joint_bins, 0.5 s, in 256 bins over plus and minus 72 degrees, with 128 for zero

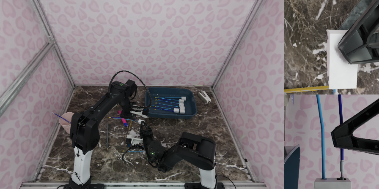R joints 63 112 34 83 49 -101, 301 8 146, 97 25 3, -7 12 99, 24. L joints -30 116 112 -81 17 79, 333 62 156, -9 -30 -95, -95 31 0, 1. Camera -133 39 890, 66 -3 -75, -2 -100 3

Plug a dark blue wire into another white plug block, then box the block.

129 129 129 127 123 128 34 125 128 129 129 132 127 0
